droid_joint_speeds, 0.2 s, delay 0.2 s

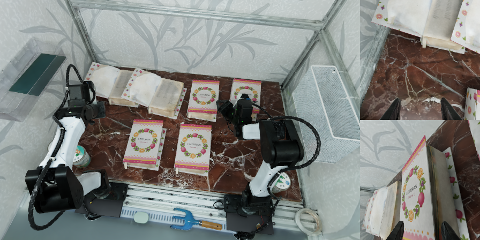R joints 9 103 41 38 -17 52, 445 -181 100, 80 44 -41, -8 -60 -80, 44. L joints 13 63 50 -36 -3 0, 300 373 187, 63 16 -76, 22 -97 -2, 45. Camera -183 -19 918, 54 3 -84, 9 -100 2

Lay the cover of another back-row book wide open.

[0.01, 0.00, 0.00, -0.01, 0.00, 0.00, 0.53, 0.00, -0.01, -0.01, 0.00, 0.00, 0.00, 0.52]
